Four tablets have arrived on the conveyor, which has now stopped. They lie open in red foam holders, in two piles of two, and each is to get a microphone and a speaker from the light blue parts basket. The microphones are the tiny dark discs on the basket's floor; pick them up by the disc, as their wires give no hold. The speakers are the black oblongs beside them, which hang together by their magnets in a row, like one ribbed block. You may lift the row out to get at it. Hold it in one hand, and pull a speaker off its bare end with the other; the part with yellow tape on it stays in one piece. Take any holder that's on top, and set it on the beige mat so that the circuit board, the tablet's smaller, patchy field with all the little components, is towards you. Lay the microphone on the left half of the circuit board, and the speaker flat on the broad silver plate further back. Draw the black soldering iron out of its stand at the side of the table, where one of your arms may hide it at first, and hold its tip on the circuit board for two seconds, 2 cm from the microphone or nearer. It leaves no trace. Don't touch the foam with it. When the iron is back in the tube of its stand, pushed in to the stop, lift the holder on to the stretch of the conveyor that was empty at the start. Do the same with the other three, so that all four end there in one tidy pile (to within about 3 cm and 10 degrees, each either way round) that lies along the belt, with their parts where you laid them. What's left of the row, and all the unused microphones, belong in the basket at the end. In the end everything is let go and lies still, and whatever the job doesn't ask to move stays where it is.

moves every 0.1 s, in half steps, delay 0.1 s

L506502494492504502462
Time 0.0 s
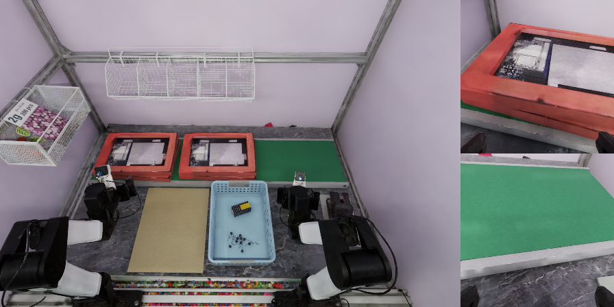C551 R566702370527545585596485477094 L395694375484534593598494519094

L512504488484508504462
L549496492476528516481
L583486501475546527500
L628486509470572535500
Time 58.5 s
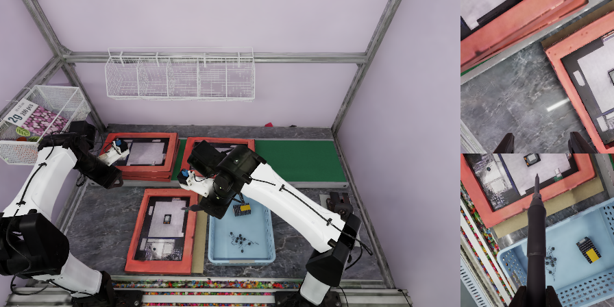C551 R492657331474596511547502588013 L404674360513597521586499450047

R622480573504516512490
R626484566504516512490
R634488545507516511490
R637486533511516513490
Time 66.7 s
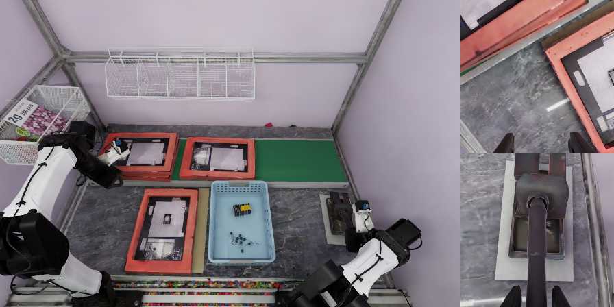C551 R600695324510581557599491495051 L404674360513597521586499450047

R490486471490498501506
R486464457489500503500
R485442447492502502500
R490418459491510507500
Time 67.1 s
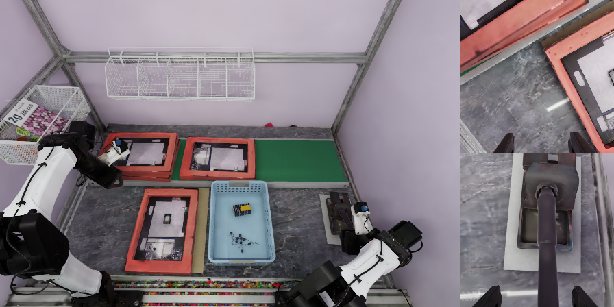C551 R599694320508584554600494495056 L404674360513597521586499450047

R485410475490516513500
R463424538485514526500
R443446587477514538500
R415470615470510543500
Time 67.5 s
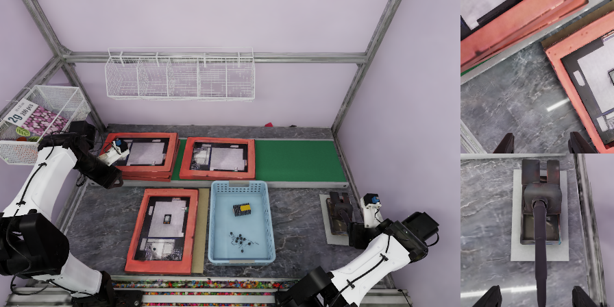C551 R594678326502585552600500496056 L404674360513597521586499450047

R414480612464516541500
R403484596464518530500
R395480589467518520500
R382488576468518514500
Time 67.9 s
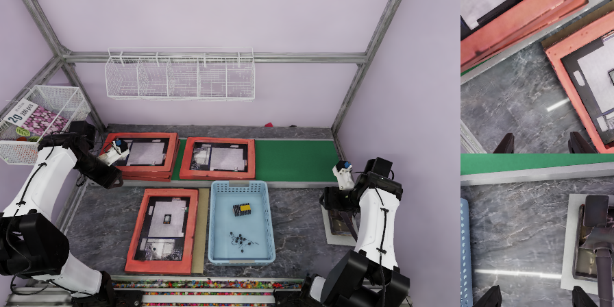C551 R578677345484591538598518499056 L404674360513597521586499450047

R379494570467516508500
R372500554470516503500
R370502546473516498500
R365506527475516495500
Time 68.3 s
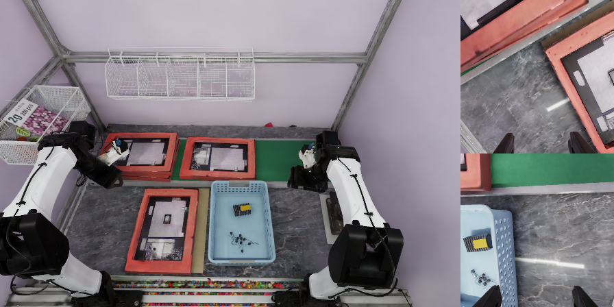C551 R550678359477595521597524498056 L404674360513597521586499450047

R363506518477516491500
R363510507479516488500
R363512499482516487500
R365516484486516485500
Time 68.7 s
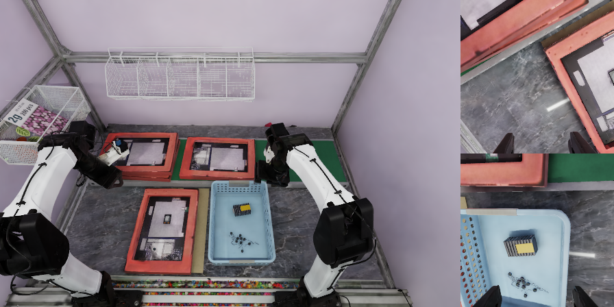C551 R522680361478597511597522497056 L404674360513597521586499450047

R368516475489516484500
R372518456492514481500
R376520447495514481500
R383522435496512479500
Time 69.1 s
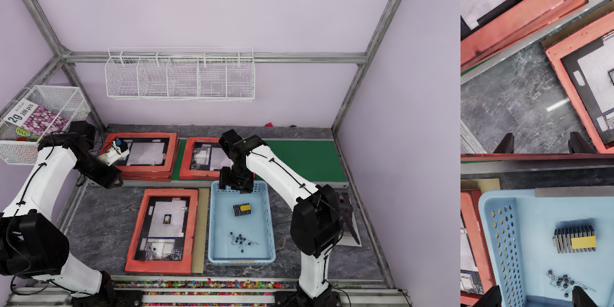C551 R498684354482598505598518497056 L404674360513597521586499450047

R387524432496512479500
R387524439500510481500
R388524445500506484500
R427534463500504488500
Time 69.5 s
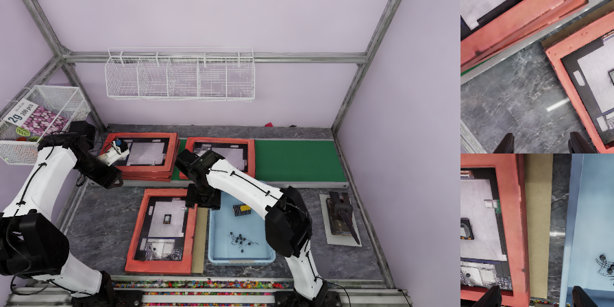C551 R471689340488599501599512499056 L404674360513597521586499450047

R465542477497502489500
R503530495499502490500
R513518510500504493500
R514512511501504494500
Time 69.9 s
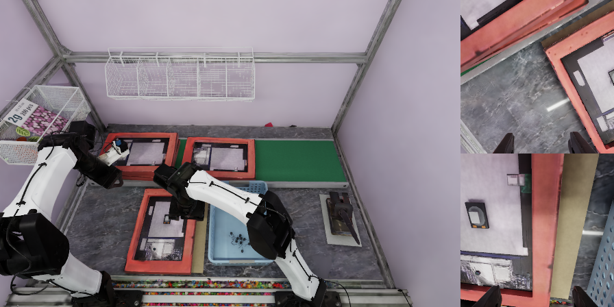C551 R464693335490599499599510500056 L404674360513597521586499450047

R514508511501504494500
R514508511501502494500
R514508511501502494500
R514506511501502494500
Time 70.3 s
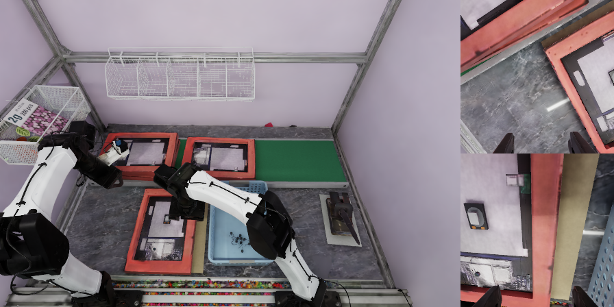C551 R464694335489599499599511499056 L404674360513597521586499450047

R514506508501502494500
R511506504501500494500
R508504502
R504502500
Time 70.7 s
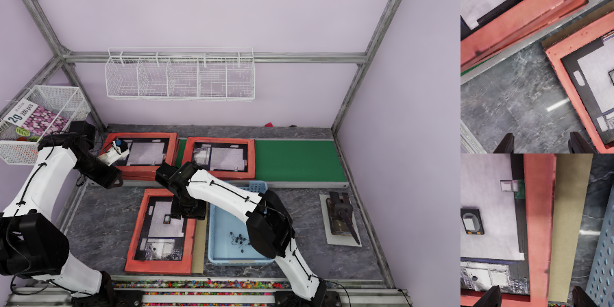C551 R466695336491600499600509498056 L404674360513597521586499450047

hold
hold
hold
hold
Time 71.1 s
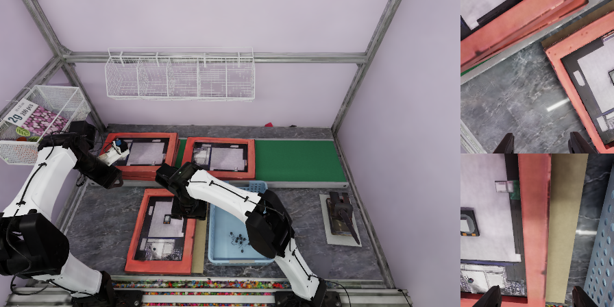C551 R466695336493600499600507498056 L404674360513597521586499450047

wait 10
R487512506504500505500
R476528513505500510500
R476562513505500508500
R481594508
R490592501500500500500
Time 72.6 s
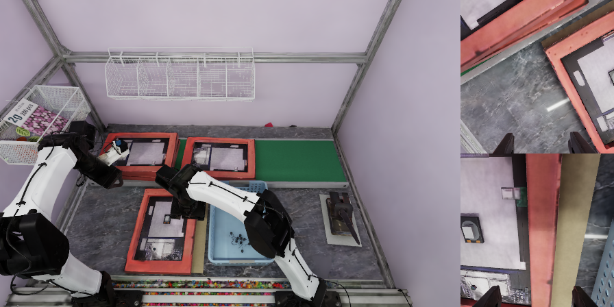C551 R464701337491600501600509499056 L404674360513597521586499450047

R496576500498500499500
R497548498
R499536495499500502500
R501526494
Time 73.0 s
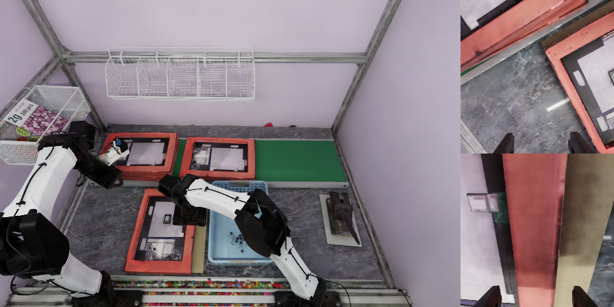C551 R465711337493600500600507499056 L404674360513597521586499450047

R498516496
R498512496
R500512496
R501510494
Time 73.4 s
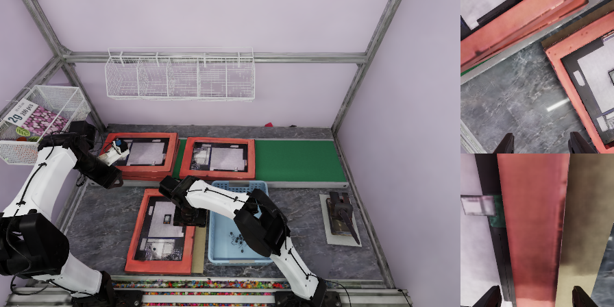C551 R465712337492600500600508499056 L404674360513597521586499450047

R501510494
R501510494
R501506494
R500502496
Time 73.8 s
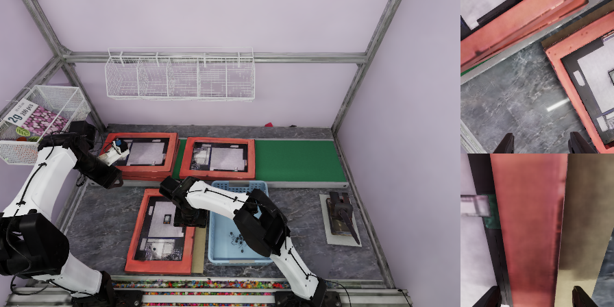C551 R465713337492600500600508499057 L404674360513597521586499450047

R499500497
hold
hold
hold
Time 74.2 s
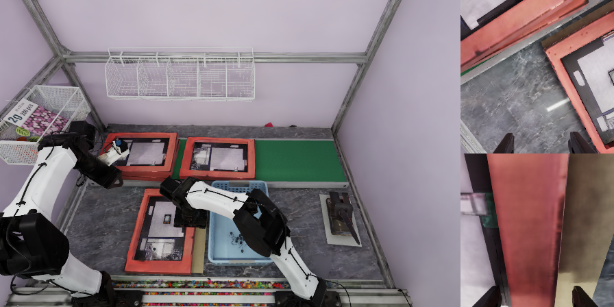C551 R465713337492600499600508499057 L404674360513597521586499450047

R496500500500500500460
R493498500500500500460
R493498500500500500463
R496500500501500498469
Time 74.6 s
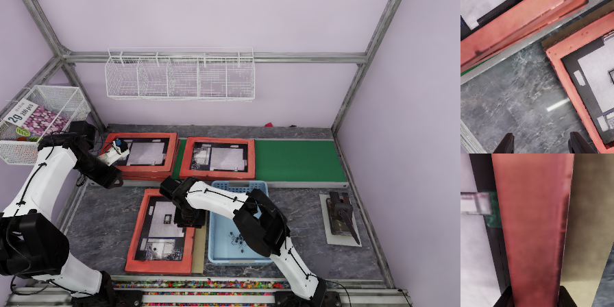C551 R465713337492600499600508498032 L404674360513597521586499450047

R496500500501500498469
R496498500501500498469
R489474498501500505490
R484448500501500510490
R490396494501500517490
R496346491503500523490
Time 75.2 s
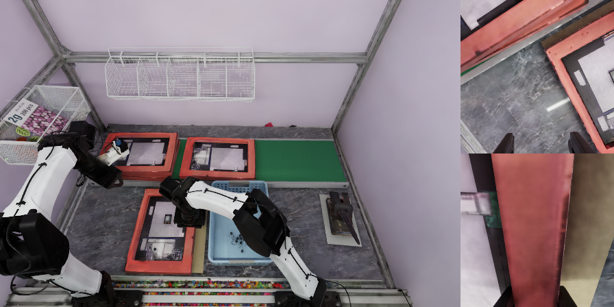C551 R465712336493600498600507498032 L404674360513597521586499450047

R496304495505502526490
R489268503509504531490
R506276529516516540490
R536308545519526539490
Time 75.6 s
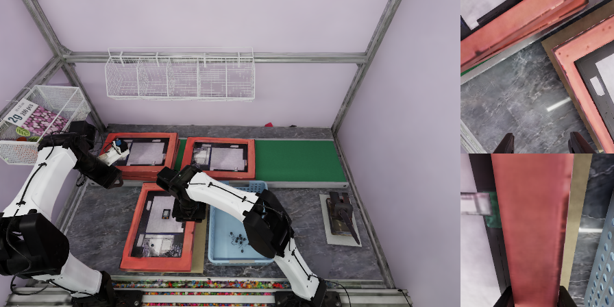C551 R465695336490600499600510498032 L404674360513597521586499450047

R585370553512538531490
R609416563512546523490
R618450559508550519490
R610456557510550518490
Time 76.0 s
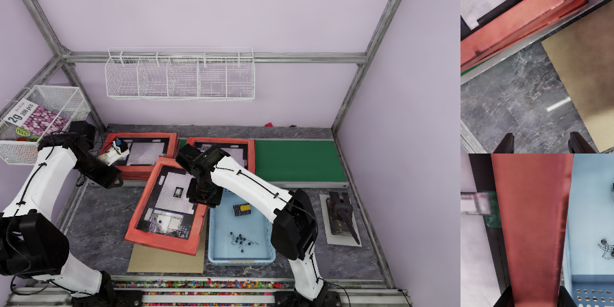C551 R481681343485599503597515480032 L404674360513597521586499450047

R601450561516548519490
R598444561520548521490
R598448566521550520490
R601456570520550514490
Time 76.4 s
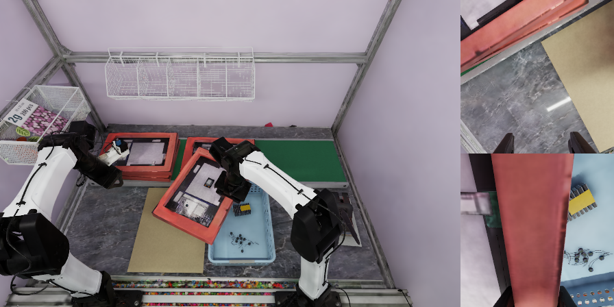C551 R502683349488599504588512455032 L404674360513597521586499450047

R600462571518552513490
R600466571517552510490
R600460571520552510490
R600454571523552509490
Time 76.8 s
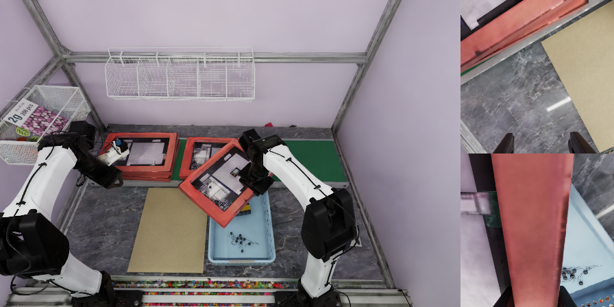C551 R522684358490599505570511429032 L404674360513597521586499450047

R600452571523550509490 L515502509504508498500
R601450577524550507490 L530502520508514495500
R601450581523552504490 L572510536511530493500
R599450587523552504490 L606516549516546489500
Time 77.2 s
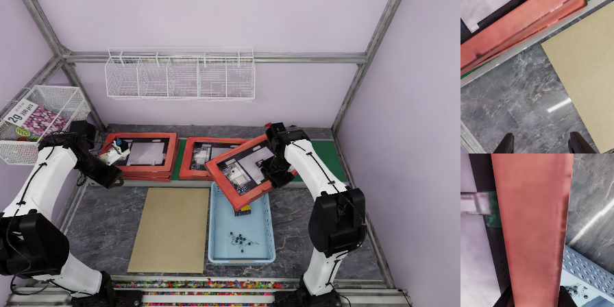C551 R540683366492599509548512413032 L406674361514596523584500446047

R599458587520550502490 L640528558516560484500
R604462583516550500490 L652536561515566483500
R604460588517550499490 L657538561515570483500
R606456591520550498490 L660532561517572482500
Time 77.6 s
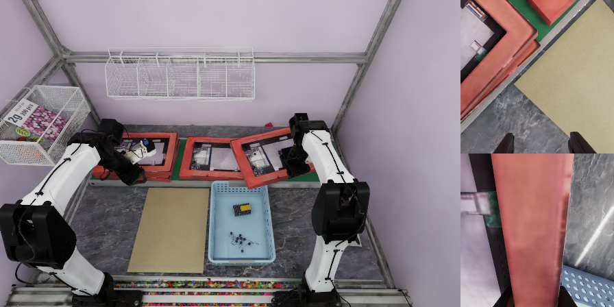C551 R557683377495599511524512404032 L429680368527594520563498422047

R607456606532546498490 L657522561521572480500
R605460617540542496490 L657522557520572479500
R577516597531528495490 L656524554517572480500
R548570583522516494490 L657528550514570480500
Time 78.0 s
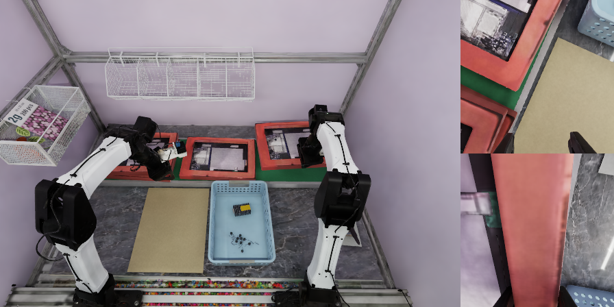C551 R572685389499599517503517401032 L452684377541590514531501405047

R524584549510508495490 L647530543512564484500
R508578526502502497490 L633530538509558485500
R503550502497502498490 L600522527507542488500
R503532488495502497490 L569518521503528490500
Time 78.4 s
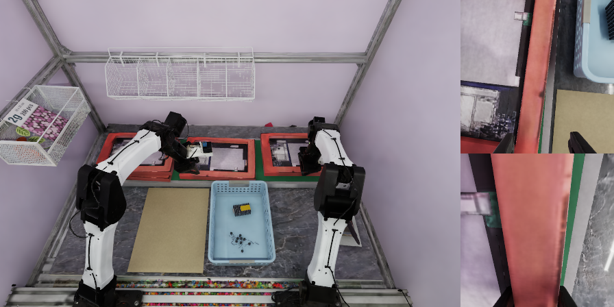C551 R574705388498600506500506400032 L474689386550586508503507400047

R504506498 L537512504499516495500
R504496500 L522506499498508496500
R504492505 L513508494497506498500
R503490502 L510510495495504497500
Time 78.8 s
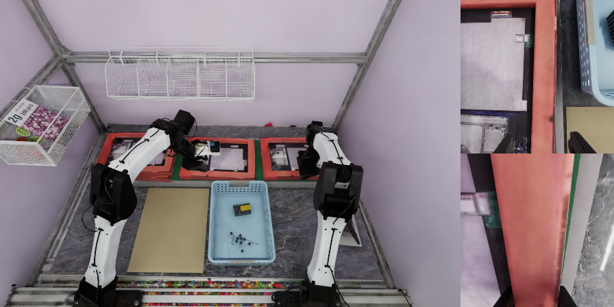C551 R574707388499600506500506400032 L477689387551586507498509400047

R503490502 L510510495497504498500
R503492502 L512510496497504498500
R503492502 L509508496
R503492502 L509508496
